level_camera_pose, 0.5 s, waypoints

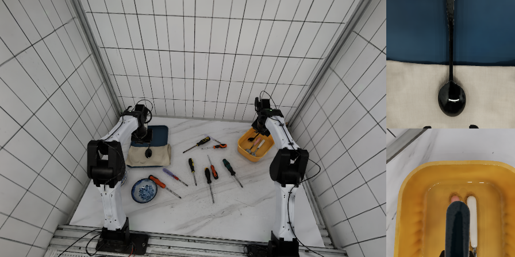R 401 731 645, 33 86 39, 70 6 -71, 12. L -247 754 576, -1 98 22, 100 0 8, 29. Camera 857, 1 74 67, 100 -2 0
R600683411533586539570506429012 L438689394499598522600500508029

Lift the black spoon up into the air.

R602694412532586540570507429000 L438698405499598522600500508030
